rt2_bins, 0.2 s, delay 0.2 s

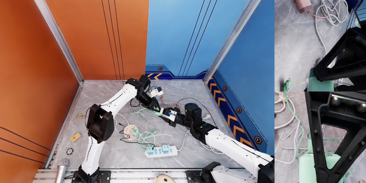R 303 -88 172, 56 73 -41, 81 -37 45, 40. L 316 -63 185, -30 -73 -61, -58 -37 73, 25. Camera -56 58 793, 65 0 -76, 0 -100 0

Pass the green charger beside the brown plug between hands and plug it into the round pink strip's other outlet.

0 128 128 128 129 129 128 92 128 128 128 128 128 128 255
